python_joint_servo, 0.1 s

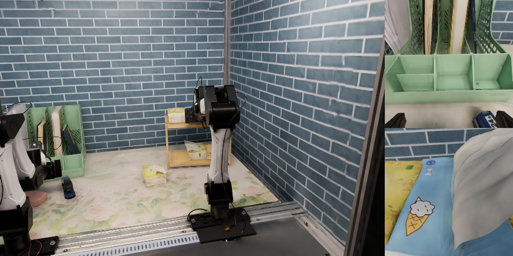R joints -5 82 59 1 -1 0, 454 -346 243, 92 -7 -38, -8 -100 0, 83. L joints -1 87 13 62 -5 -2, 367 314 105, 97 7 -22, 8 -100 1, 93. Camera -765 -41 581, 93 -21 -30, -23 -97 -1
right.servo_j([-0.088, 1.423, 1.023, 0.015, -0.014, -0.002])
right.gripper.move(0.083)
left.servo_j([-0.024, 1.524, 0.223, 1.083, -0.086, -0.027])
left.gripper.move(0.093)

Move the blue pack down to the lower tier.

right.servo_j([-0.087, 1.410, 1.028, 0.026, -0.012, -0.004])
right.gripper.move(0.060)
